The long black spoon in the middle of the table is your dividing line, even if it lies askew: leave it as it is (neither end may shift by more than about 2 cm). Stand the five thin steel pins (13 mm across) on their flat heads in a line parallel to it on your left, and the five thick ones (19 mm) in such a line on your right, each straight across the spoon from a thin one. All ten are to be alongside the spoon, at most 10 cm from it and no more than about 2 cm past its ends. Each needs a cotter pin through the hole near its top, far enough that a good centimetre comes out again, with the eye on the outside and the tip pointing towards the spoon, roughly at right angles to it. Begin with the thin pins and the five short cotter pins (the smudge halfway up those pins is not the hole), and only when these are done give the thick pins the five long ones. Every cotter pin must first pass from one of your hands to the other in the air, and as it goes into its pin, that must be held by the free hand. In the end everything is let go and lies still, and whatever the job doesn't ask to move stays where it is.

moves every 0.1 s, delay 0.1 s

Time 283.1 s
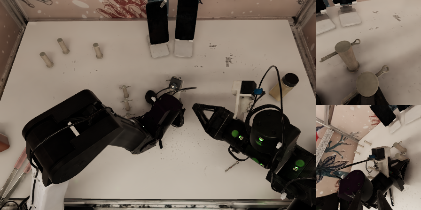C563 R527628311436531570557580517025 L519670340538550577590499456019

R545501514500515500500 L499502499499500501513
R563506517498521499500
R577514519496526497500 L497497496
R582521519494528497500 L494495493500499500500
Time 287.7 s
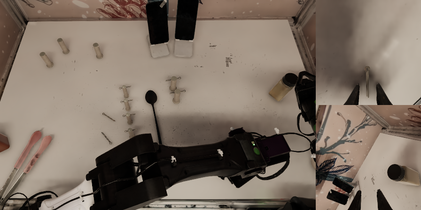C563 R600628333515531594549580466025 L556674282517598510553499415025

L503503501
L502503500
L501503500
L501503500
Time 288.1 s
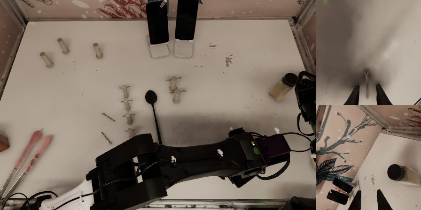C563 R600628333515531594549580466025 L557673282518598510553499415025

L500503500
L500503500
L500503500
L499503499
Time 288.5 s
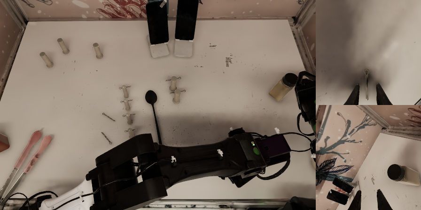C563 R600628333515531594549580466025 L557673282519598510553499415025

L499503499
L499503499
L499503499500500500475
L499503499500500500475
L499503498499500501491
L499503496
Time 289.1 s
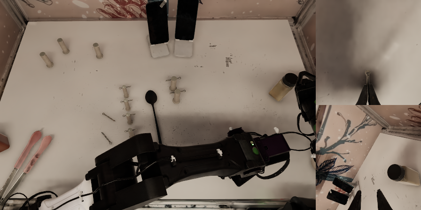C563 R600628333515531594549580466025 L558673283519597512553500415003

L499503497
L499503497
L499503497
L499503497
L499490497
L499477498
L489463508499509498498
L480450520500518494498
R488501497500496500500 L469445532502529489498
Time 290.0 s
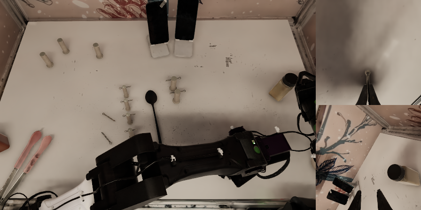C563 R600628333515531594549580466025 L555673282516598508550498414003

R477502494500492500500 L467438543504535483498
R453504486499484500500 L472438545508540478498
R434511480498478500500 L477442542511543476498
R419515476496472500500 L479446538515545475498
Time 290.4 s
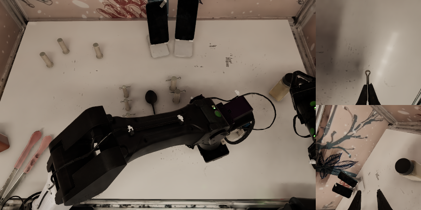C563 R591625332505527596552581474025 L539664296525597501526494404003

R416518474495470499500 L478447536518546474498
R417519473495469499500 L477446538521545474498
R417519472496469498500 L476444539525544473498
R418518473497470498500 L477444538529544473498
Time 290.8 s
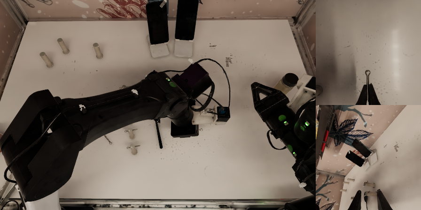C563 R562627324472528592558581493025 L527656308542591497489502401003

R417513474498471499500 L475445536531543473498
R427509479500475499500 L479446531532540475498
R435501483502479501500 L483447526532537477498
R452492495504487503500 L497452509526529482498
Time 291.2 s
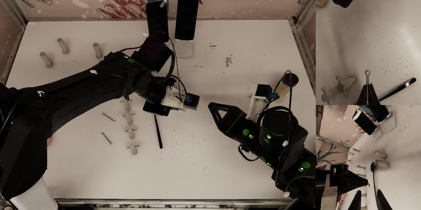C563 R536636314445536575561579507025 L516648322558581499460528412003

R462484505506491505500 L509456495520521486498
R472485513506496505500 L513463490514514489498
R477488515505498504500 L512467491510509491498
R479490515505498504500 L509470495508506492498
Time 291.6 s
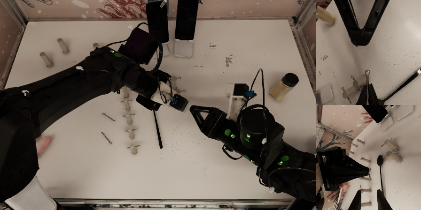C563 R525637314438536570560579512025 L515643323565576499449543425003

R481491515505499504500 L506472497507504493498
R486490511504499503500 L506473497507503494498
R490489507504499503500 L505473497506503494498
R493488504504499503500 L505475498506503494498
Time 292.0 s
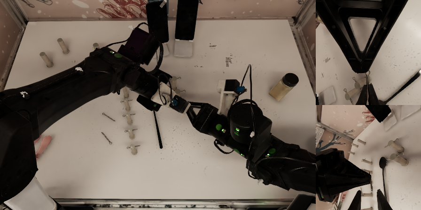C563 R522638318437535570559580513025 L516642322566575500448545428003

R494490503503499503500 L504482499504502496498
R495492502503499502500 L503492500
R495493502
R496494501
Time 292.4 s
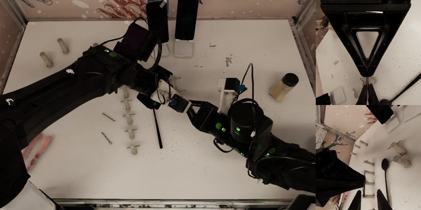C563 R521636318437532570558580515025 L517636322569572501449551431003

R496496501 L500500502
R498498500 L500500502
L500500502
L500500502
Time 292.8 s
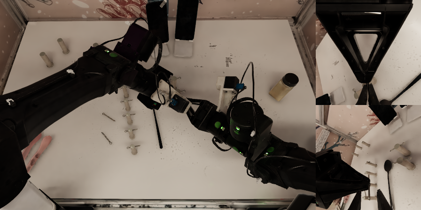C563 R520635319436530571557581516025 L517636321569572501449551431003

L500500502
hold
hold
L499502501
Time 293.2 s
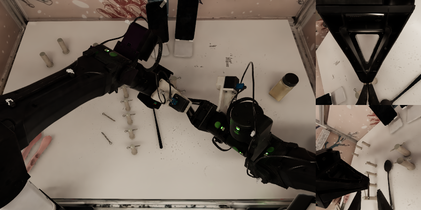C563 R520635319436530571557580517025 L517636322570572502449551431003

L499502501
R500501499499500500475 L499502501
R500501500499500500475 L499502500
R500501500499500500491 L500503500
L500503500
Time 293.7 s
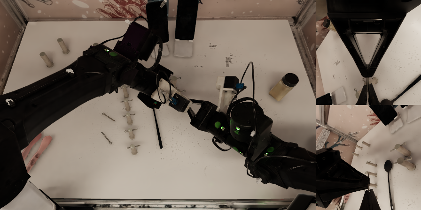C563 R520635319436530571557581517003 L517635322570572502449552431003

L499503500
L499503500
L499503500
L500502500
L500502500
L500502500
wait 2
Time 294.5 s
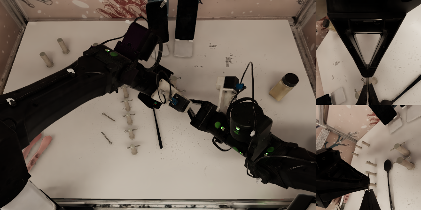C563 R520635319436531570557581516003 L517636322570572501449551431003

hold
L499501500500500500539
L499501500500500500539
L499500500500500500526
hold
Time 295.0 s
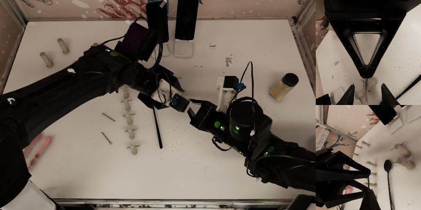C563 R520635319436531570557580516003 L517636322570572501449551431040

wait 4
L491499505
L481498511
L458501520498493499500
L441502526496486497500
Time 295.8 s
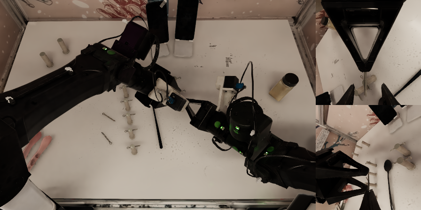C563 R520635319436531570557581516003 L513637324569572502449551431040

L428508524493475495500
L423510518491468492500
L425506517492462489500
L428502522494459486500
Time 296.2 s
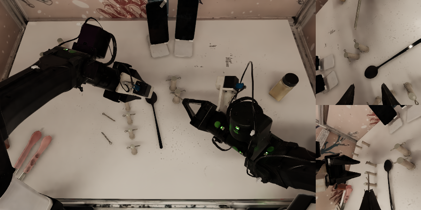C563 R520635319436531570557581516003 L488643332566573515472543414040

L428502526495457485500
L428503528496456484500
L427503529497456483500
L426502529499456482500
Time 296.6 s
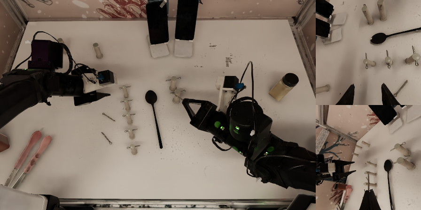C563 R520635319436531570557581516003 L462649339560570539519535408040

L425501530500456481500
L424503530501456481500
L424506531502458480500
L422510529502459480500
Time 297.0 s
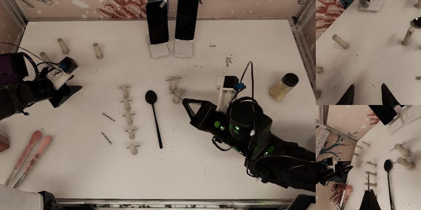C563 R520635319436531570557581516003 L436653347546563562564525427040

L420510529503460480500
L419508529505461480500
L429509531506466483500
L437507534508470487500
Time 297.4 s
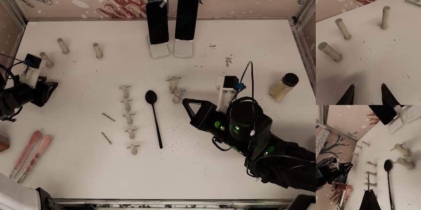C563 R520635319436531570557581516003 L411661353529559575591507459040

L460503533509481493500
L477502528509489497500
L488496520508494500500
L492492514507496501500
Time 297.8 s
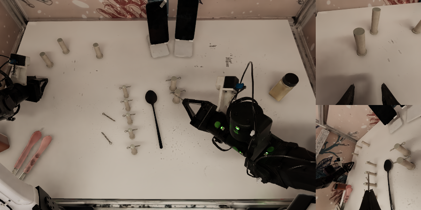C563 R520635319436531570557581516003 L400668360520555581597498477040

L493489510506497502500
L494489508505498502500
L495491507504498502500
L495491507504498502500
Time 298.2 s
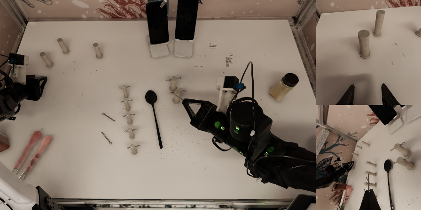C563 R520635319436531570557581516003 L399667361519553582598498479040

L496492506504499502500
L497494505503499501500
L499496503
hold
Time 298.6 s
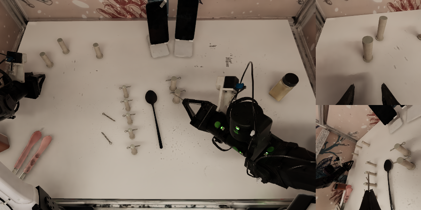C563 R520635319436531570557581516003 L398665362517551584598500481040

hold
hold
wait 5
R500492492501498500498 L500505509499499500500
R501485484501495500498 L500509519498497500500
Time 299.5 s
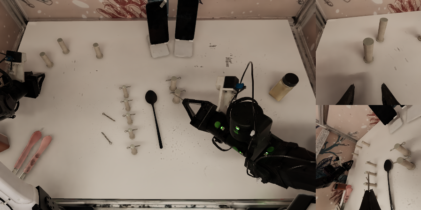C563 R520635319436531570557581516003 L398665363516550585598500481040

R502480479500494500498 L503512528498498499500
R501480477500493499498 L506514530
R499492483498494497498 L506512527498499499500
R498502489497496495498 L505509523498500499500
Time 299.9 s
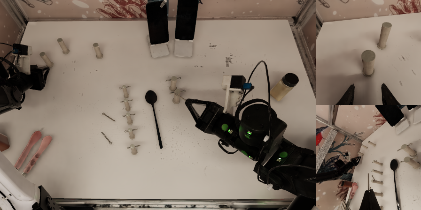C563 R521627314433527569553582521003 L400667372516550585598500481040

R498505494498497495498 L503507517
R498501496499498497498 L501507512498499499500
R497497498 L501509506498499499500
R497496498 L501510504
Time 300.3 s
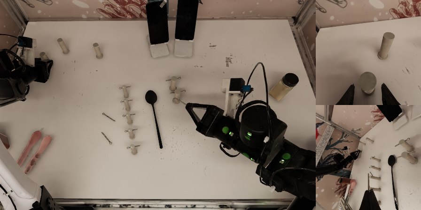C563 R521630313432531567556581519003 L401667379517549585598501480040

R497494499 L501509502
R498493500 L500507501
R499493500 L500506499
R499495500 L500506498
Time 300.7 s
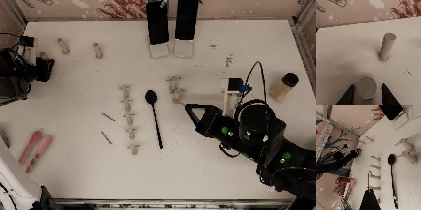C563 R521629312432532566556580519003 L402667380517549585598501480040

R500498500 L500506498
L500506498
L500505499
L500503499
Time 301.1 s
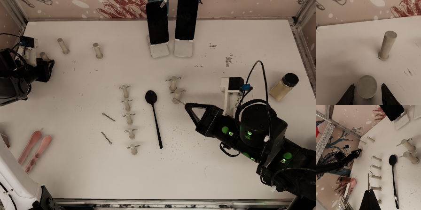C563 R520628312432531566556580520003 L402669380516551585598500481040

hold
hold
hold
L500499500501501500460
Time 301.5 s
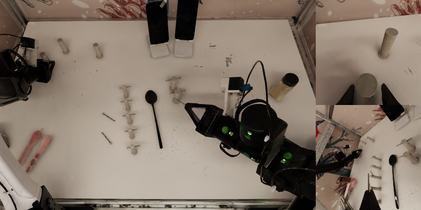C563 R520628312432531566556580520003 L402669380517551584598500481040

L500499500501501500460
L500499500501501500481
L500499500501501500482
L500499501501501500482
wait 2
L501488500
L501477500
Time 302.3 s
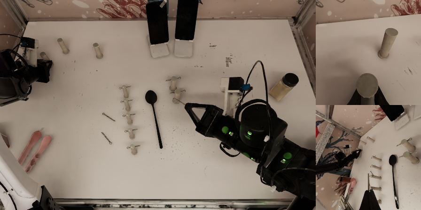C563 R520628312432531566556580520003 L402669380517551584598500481019

L507453497
L512430494500502501490
L534423484503507501490
L556429475505511502490
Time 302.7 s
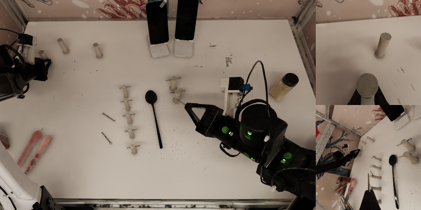C563 R520628312432531566556580520003 L403662378518554582598497480019

L575451464503515501490
L583473456499518500490
L580479455498519500490
L576475456500519501490
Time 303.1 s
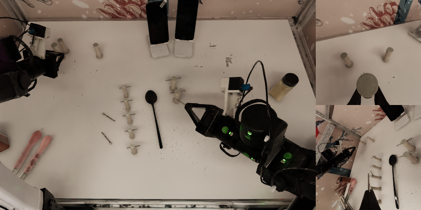C563 R520628312432531566556580520003 L426647368531552580594499465019

L575472457503520501490
L577474457503521501490
L577484455503522501490
L577492454502523501490
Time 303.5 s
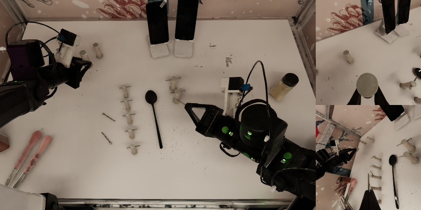C563 R520628312432531566556580520003 L452641356548552571583499445019

R499500499 L576498454501524500490
L575498455502524500490
R498500498 L573497456503524500490
R497500498 L572495457504523500490
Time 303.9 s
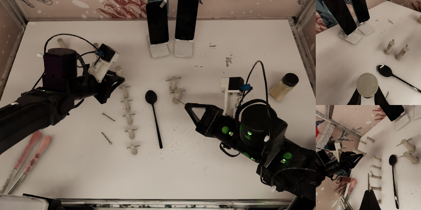C563 R520628312432531566556580520003 L478643341565554554565497424019

R497500498 L561492464505519499490
R499500499 L550491470505514499490
R499500499 L536491477505507498490
L528492481504502499490
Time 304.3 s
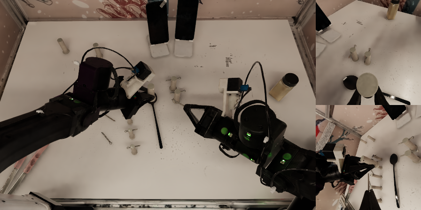C563 R520628311431531565556580521003 L500643328576554537546497411019

L520493485504499498490
L515492487504497498490
L507490495505496498490
L502487501505496498490
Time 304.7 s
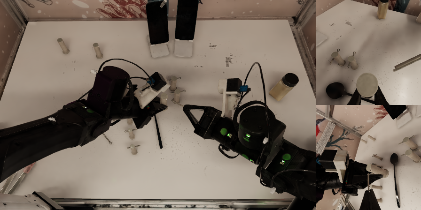C563 R519628311431531565556580521003 L507645321577555534542497409019

L499484505506496497490
L498484505506497497490
L498484504506497497490
L499484503505497497490
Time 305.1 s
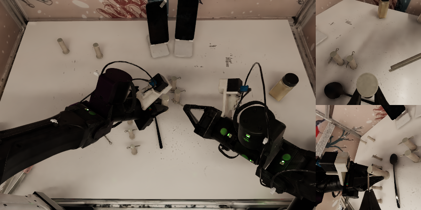C563 R519628311432531566556580520003 L508645321576555535543497410019

L499486503505498497490
L500492502503499498490
hold
L499502499
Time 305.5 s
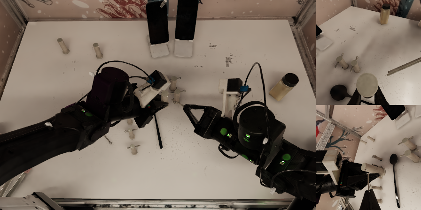C563 R519628311432531566556580520003 L508641322577551539545500411019

L499502499
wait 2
R496500501
R494500503 L500501500
R493500503
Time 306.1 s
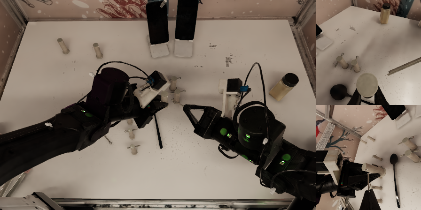C563 R519629311431531566556580520003 L508641322577551539545500411019

R495499505
R495495505
R496493506
R496493505
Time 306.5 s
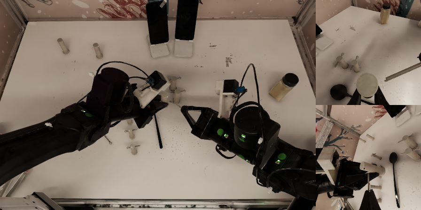C563 R518630311431532565557580520003 L508641322577551539545500411019

R497494505
R497495504
R497495504
R497495504
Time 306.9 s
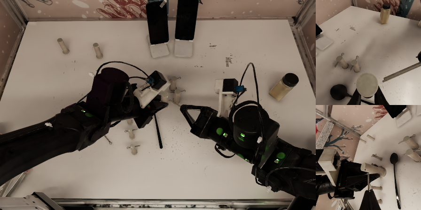C563 R518630312431532565556580520003 L508641322577551539545500411019

R497495504
R498497503
hold
hold
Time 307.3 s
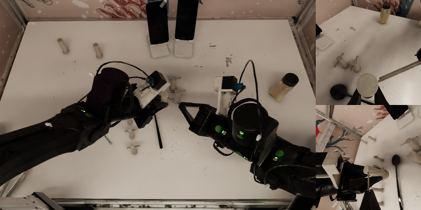C563 R517628313431531566556580521003 L507642322577551539545500411019

R500500501
R500499501
hold
R500499501
R499499501
R499499502
R499499502
R499499502
R499499502
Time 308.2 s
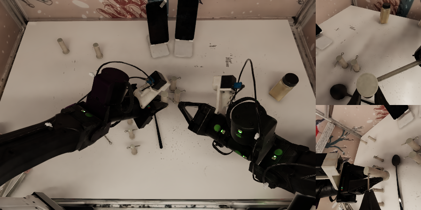C563 R516628313431531566556580520003 L507642322577551539545500411019

hold
hold
hold
hold
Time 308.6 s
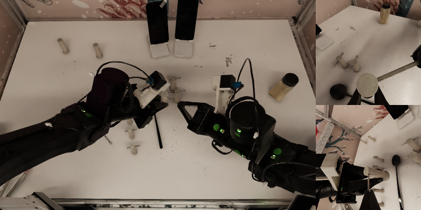C563 R516628314432532566556580520003 L507642322577551539545500411019

R500501500503500503498
R499504500506500506498
R499505500509500509498
R500506500511501512498
R500504500512501513498 L502498499
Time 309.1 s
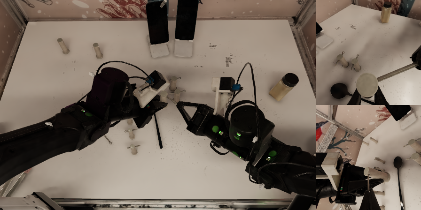C563 R515630314430525567553582524003 L507642322576552539546500411019

R500502500513501513498 L503496499
R500501501512501512498 L504495498
R500499501511501511498 L504495498502502498490
R498498502509501508498 L504495498502502498490
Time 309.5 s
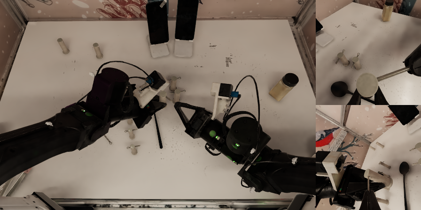C563 R514632316429510569543584532003 L506643322575553539547499412019

R498497503506501506498 L503495499
R498497503504501504498 L500497501
R499498502502500502498 L497498503
R497499503 L496500503
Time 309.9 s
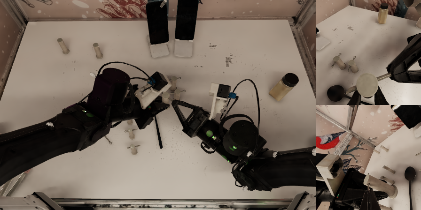C563 R512632317429502570538585537003 L508642321578551537544499410019

R496501503 L496501503
R494501504 L496502502
R496502502 L496502501
R498502501 L497503501
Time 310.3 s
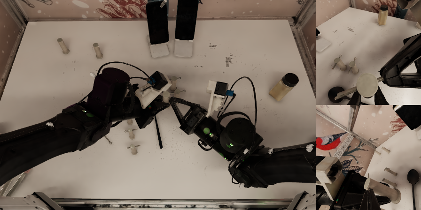C563 R511631319429500570538585538003 L509641322578550538544500410019

R499503500 L497503500
R499503499 L497504500
R500504499 L498504499
R500504499 L498504499
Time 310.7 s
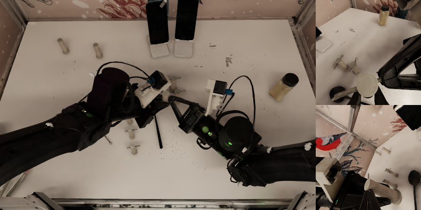C563 R510631319429500570538585538003 L508641322578550539544501410019

R500504498 L498504499
R500504498 L498504499
R501503498 L499503499
R501503498 L499503499
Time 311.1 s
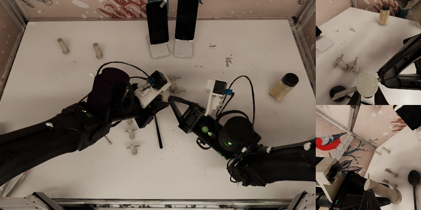C563 R510631319429500570538585538003 L508641322577550539545501411019

R501502498 L499502499
R501502498 L499502499
R501502498 L499502499
R501502498 L499502499
R500502498 L499502499
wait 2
